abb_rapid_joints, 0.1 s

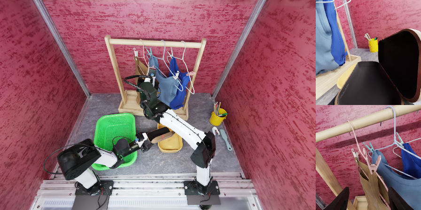R joints 47 109 110 2 47 13, 450 12 449, 100 1 5, 2 -97 -25, 62. L joints -48 94 19 77 14 8, 237 -17 169, 47 -88 3, -87 -47 -15, 61. Camera -120 -26 899, 64 -3 -77, 0 -100 3
T_ROB_R: MoveAbsJ [47.3,108.6,110.0,2.0,47.1,12.9], vmax, fine, tool0;
T_ROB_R: g_MoveTo 62.3;
T_ROB_L: MoveAbsJ [-48.0,93.7,19.1,76.7,14.1,8.0], vmax, fine, tool0;
T_ROB_L: g_MoveTo 61.3;

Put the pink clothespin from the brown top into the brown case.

T_ROB_R: MoveAbsJ [46.6,110.4,113.7,4.3,48.6,9.1], vmax, fine, tool0;
T_ROB_R: g_MoveTo 61.8;
T_ROB_L: MoveAbsJ [-47.8,94.0,19.0,76.5,13.9,8.3], vmax, fine, tool0;
T_ROB_L: g_MoveTo 49.6;
